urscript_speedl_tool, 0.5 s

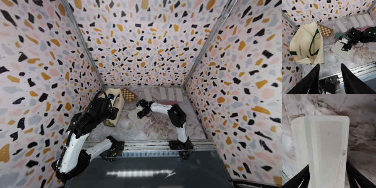R 10 860 409, -36 93 2, 72 27 65, 79. L -178 520 294, 17 70 69, 97 1 -24, 49. Camera 885, 1 77 64, 100 -1 0

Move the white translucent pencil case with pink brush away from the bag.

speedl(in_tool([0.000, 0.000, 0.000, 0.00, 0.00, 0.00]), a=5) # right
rq_move(77) # right
speedl(in_tool([0.000, 0.000, 0.000, 0.00, 0.00, 0.00]), a=5) # left
rq_move(120) # left
